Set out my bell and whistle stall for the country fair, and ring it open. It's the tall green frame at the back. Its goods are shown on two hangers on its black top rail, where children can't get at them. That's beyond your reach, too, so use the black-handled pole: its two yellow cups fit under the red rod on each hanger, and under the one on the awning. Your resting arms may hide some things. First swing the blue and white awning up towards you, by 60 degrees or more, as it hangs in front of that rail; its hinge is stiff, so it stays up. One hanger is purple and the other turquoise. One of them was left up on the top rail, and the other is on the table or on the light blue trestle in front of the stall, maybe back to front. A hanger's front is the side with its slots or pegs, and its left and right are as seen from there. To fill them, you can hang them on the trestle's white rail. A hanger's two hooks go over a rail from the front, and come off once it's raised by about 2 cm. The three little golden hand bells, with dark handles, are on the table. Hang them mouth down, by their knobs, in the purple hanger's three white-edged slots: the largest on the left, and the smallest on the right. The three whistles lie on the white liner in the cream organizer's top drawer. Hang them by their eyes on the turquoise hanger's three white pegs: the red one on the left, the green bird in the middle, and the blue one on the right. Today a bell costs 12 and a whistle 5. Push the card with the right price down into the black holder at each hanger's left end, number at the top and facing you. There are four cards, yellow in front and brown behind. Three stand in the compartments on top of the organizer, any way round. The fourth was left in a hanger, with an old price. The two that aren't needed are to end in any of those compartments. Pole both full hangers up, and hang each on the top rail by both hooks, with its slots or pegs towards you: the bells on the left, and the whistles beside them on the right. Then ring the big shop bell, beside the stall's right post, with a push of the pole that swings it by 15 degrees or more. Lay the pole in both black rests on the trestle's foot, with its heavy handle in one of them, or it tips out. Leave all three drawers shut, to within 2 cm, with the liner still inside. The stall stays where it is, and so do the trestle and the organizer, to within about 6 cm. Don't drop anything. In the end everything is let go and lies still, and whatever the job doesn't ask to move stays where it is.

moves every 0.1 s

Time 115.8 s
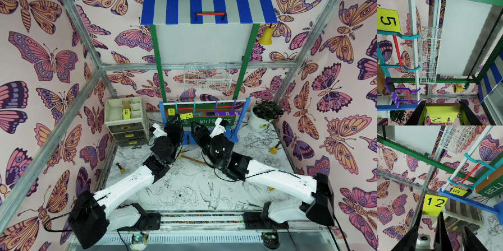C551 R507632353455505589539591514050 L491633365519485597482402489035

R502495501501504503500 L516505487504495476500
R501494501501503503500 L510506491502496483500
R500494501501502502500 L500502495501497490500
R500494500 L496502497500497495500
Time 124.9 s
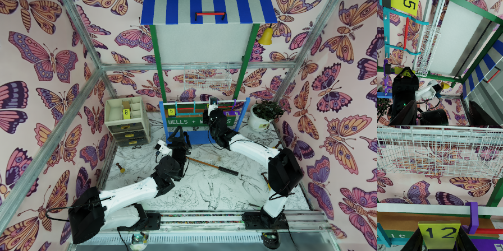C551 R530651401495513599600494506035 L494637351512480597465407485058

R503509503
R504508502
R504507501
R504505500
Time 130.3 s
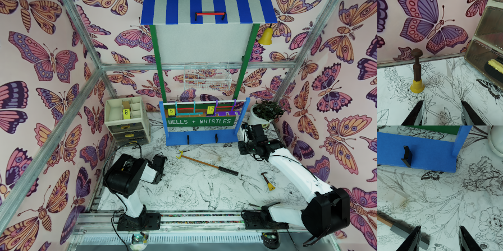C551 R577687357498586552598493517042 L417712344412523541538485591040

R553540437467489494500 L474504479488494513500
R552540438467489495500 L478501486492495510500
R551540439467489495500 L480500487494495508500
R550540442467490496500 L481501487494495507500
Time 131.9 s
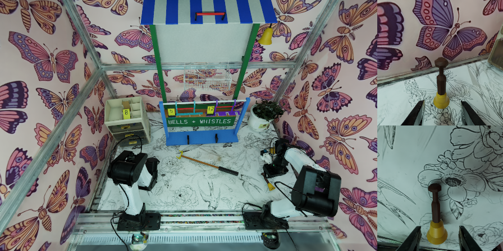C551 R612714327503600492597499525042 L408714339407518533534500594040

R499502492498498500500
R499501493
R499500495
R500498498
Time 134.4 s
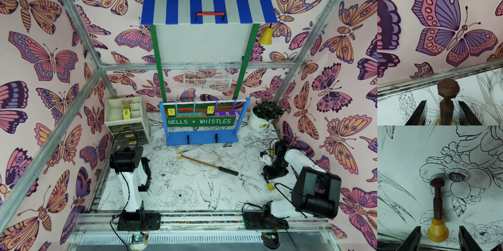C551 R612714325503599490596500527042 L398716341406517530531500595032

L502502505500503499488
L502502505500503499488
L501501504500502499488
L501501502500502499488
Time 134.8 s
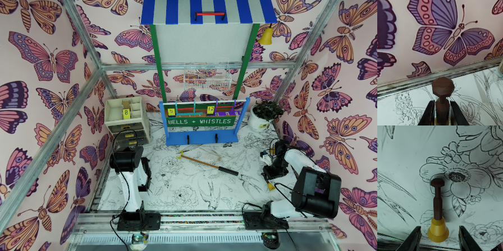C551 R612714325503599490596500527042 L398716342407517532533499595014

L500500501500501500491
L500500500500501500492
L500500499500500500495
L500500499500499500495
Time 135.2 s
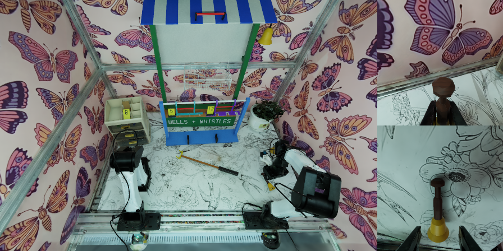C551 R612714325503599490596500527042 L399716343407517533534499594013

L499500498500499500504
hold
hold
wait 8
L500494496496499500500
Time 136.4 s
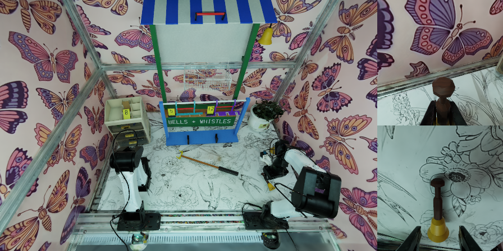C551 R612714325503599490596500527042 L399716343407518533534499594013

L500488494492499500500
L505477496495500500500
L511469500500501501500
L529477507499507501500
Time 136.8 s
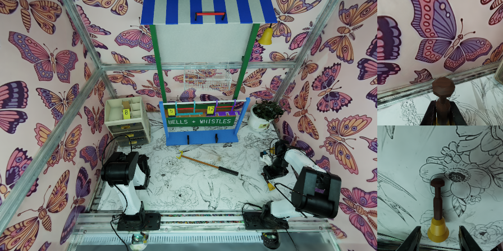C551 R612714325503599490596500527042 L399709342407518532532500595013

L545486512497512502500
L564490520497518502500
L573487525500520502500
L579480530503521502500
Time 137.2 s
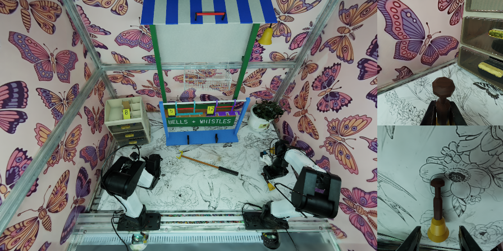C551 R612714325503599490596500527042 L417705348415518549550503586013

L580477531505521501500
L580478530504521501500
L581478529504521501500
L583479529503522501500
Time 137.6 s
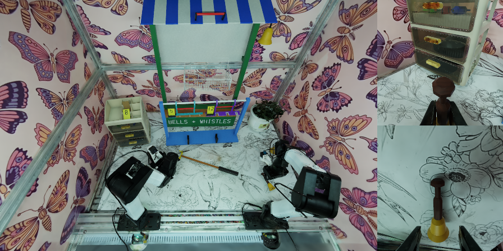C551 R612714325503599490596500527042 L447698359432514572573498569013

L584482529502522502500
L585484528501523503500
L587483529501525503500
L590483530501526502500
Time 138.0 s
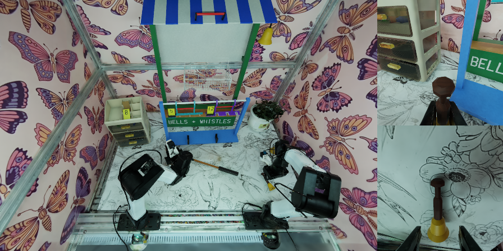C551 R612714325503599490596500527042 L472694367449512585586501551013

L592482530502527502500
L595482530502528501500
L595483528502529502500
L596483527502529502500
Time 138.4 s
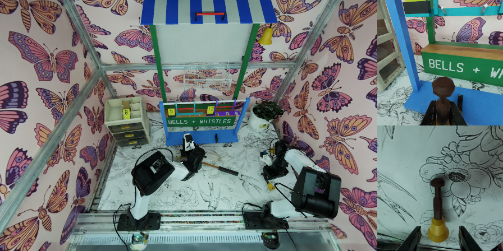C551 R612714325503599490596500527042 L498690376471511595596502529013

L597483526502530502500
L598483525501530502500
L599485523501531503500
L599487521500531504500
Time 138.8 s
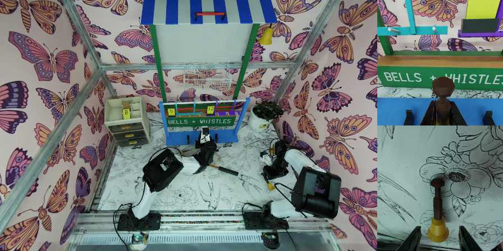C551 R612714325503599490596500527042 L524684386495509599600501505013

L600490520500531505500
L598491518500530505500
L597491517501530504500
L589491514501528504500
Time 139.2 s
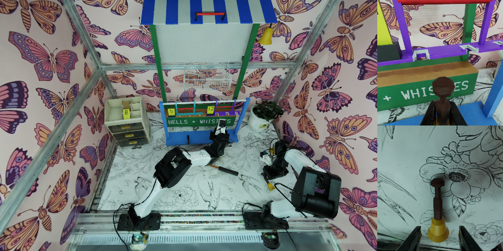C551 R612714325503599490596500527042 L550680395519508598598502481013

L583490512502526503500
L568491509502521503500
L556492507502518502500
L538495506502513501500
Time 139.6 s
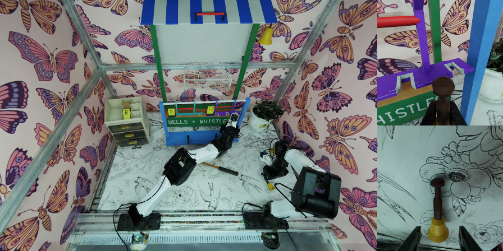C551 R612714325503599490596500527042 L567677401534507594594503466013

L526497508502509501500
L518499504502507501500
L514498501502506500500
L510497499502505500500
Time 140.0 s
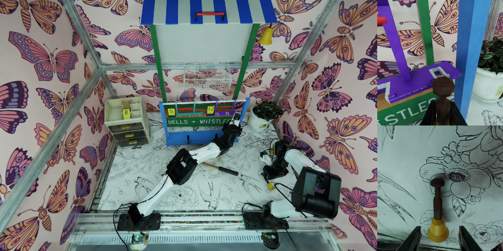C551 R612714325503599490596500527042 L570678402537508592593504462013

L510495498503504499500
L510494498503504498500
L510493498503504498500
L509494498503504498500
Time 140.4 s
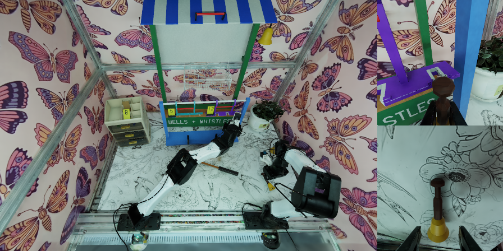C551 R612714325503599490596500527042 L571678402539508592592504461013

L507494498503503498500
L505495498502502498500
L503496498
L501496499
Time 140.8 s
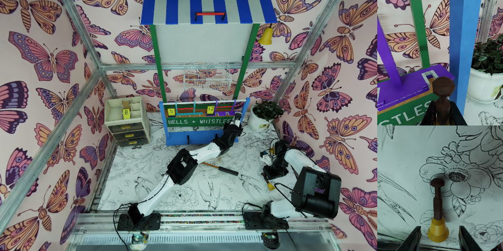C551 R612714325503599490596500527042 L572677402541506591591504459013

L500498499
hold
hold
hold
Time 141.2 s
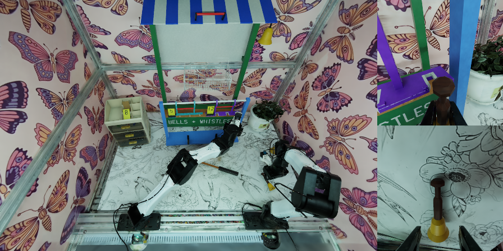C551 R612714325503599490596500527042 L572676402541505591591504459013

hold
L499503503498500501500
L499506505496501502500
L500506510496501502500
L500508512496501502500
L498511515497500502500
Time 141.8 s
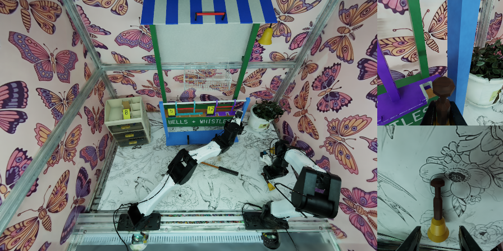C551 R612714325503599490596500527042 L573674404542505590590503457013

L496515511496500503500
L497513510497500502500
L498509509497500502500
L499505510498500500500
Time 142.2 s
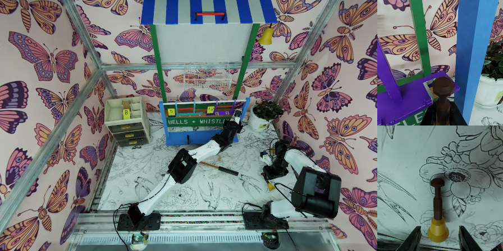C551 R612714325503599490596500527042 L573676407542506591591504458013

L498505510
L497506509
L497507507
L498508505
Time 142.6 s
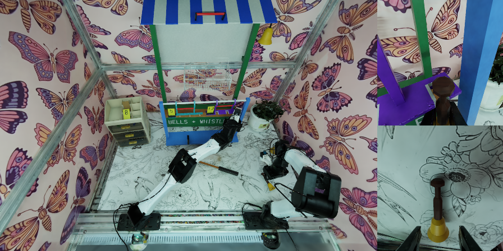C551 R612714325503599490596500527042 L573675409542506591591504458013

L498508503
L499508503
L499509503
L499508502
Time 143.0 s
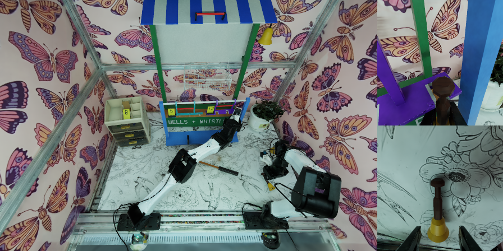C551 R612714325503599490596500527042 L573675409542506591591503458013

L498508502
L499507501
L499505501
L500504500
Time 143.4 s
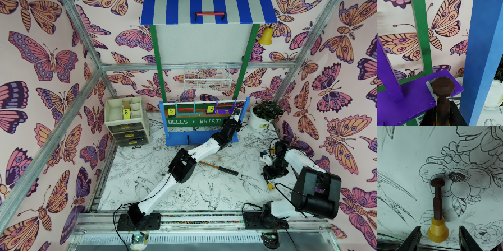C551 R612714325503599490596500527042 L572676409542508590591503458013

L500503500
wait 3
L499501501502499500500
L497501502503499500500
L497500502503499500500
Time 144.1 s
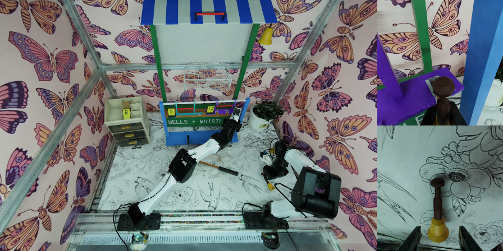C551 R612714325503599490596500527042 L572677409542508590591503458013

L497499502
L498498501
L498497501
L498498501
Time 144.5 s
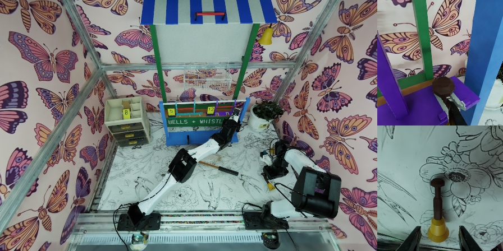C551 R612714325503599490596500527042 L572677410542507591591503458013

L498498501
L498498501
L498498501
L499498500
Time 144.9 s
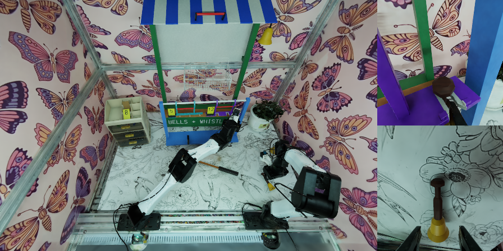C551 R612714325503599490596500527042 L572677410542506591591504458013

hold
hold
hold
R499507505501500500500 L500501500
R499514509503500499500 L500503500
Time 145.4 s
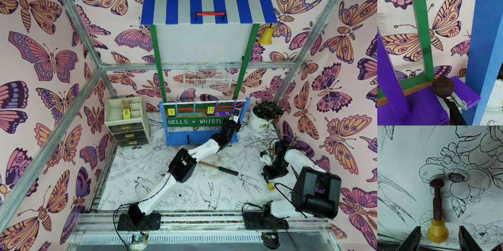C551 R612715325503600491596499527042 L572677410542506591591504458013

R499523506502501500500 L500503500500500500514
R500529501500501500500 L500503500500500500514
R499528498498501501500 L500502500500500500510
R499523498
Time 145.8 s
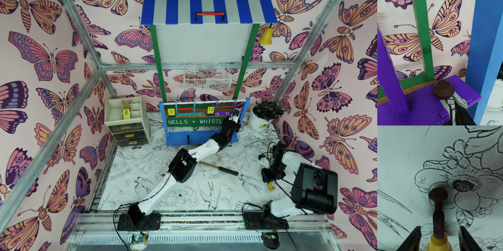C551 R611722324503599490596500526042 L572678410542505591591504458026

R500514501 L500500496
R500508502 L500498492500500499500
R500505502499501500494 L498495489
R500504501498501500494 L496483487502500497500
